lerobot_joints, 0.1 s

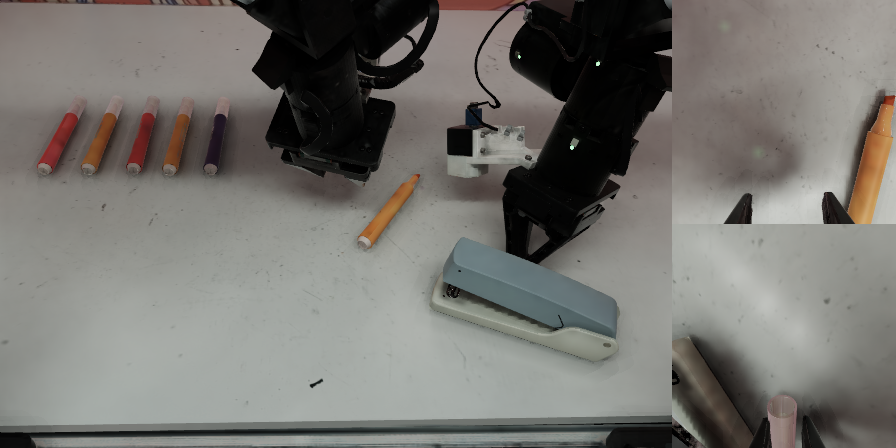R joints 20 94 48 -51 -16 -23, 196 -183 17, -20 23 -95, 64 -71 -30, 19. L joints -51 112 74 -32 -11 -29, 293 -17 42, 35 -15 -92, -34 -94 2, 37. Camera -142 9 411, 70 -4 -71, -2 -100 3
{"right_j1.pos": 19.9, "right_j2.pos": 94.2, "right_j3.pos": 48.3, "right_j4.pos": -50.9, "right_j5.pos": -16.0, "right_j6.pos": -23.3, "right_grip.pos": 21, "left_j1.pos": -51.4, "left_j2.pos": 111.8, "left_j3.pos": 74.5, "left_j4.pos": -32.2, "left_j5.pos": -10.7, "left_j6.pos": -29.5, "left_grip.pos": 40}

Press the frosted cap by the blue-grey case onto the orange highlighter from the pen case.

{"right_j1.pos": 20.0, "right_j2.pos": 94.7, "right_j3.pos": 48.2, "right_j4.pos": -51.4, "right_j5.pos": -15.9, "right_j6.pos": -23.1, "right_grip.pos": 0, "left_j1.pos": -51.4, "left_j2.pos": 111.8, "left_j3.pos": 74.5, "left_j4.pos": -32.2, "left_j5.pos": -10.7, "left_j6.pos": -29.5, "left_grip.pos": 41}
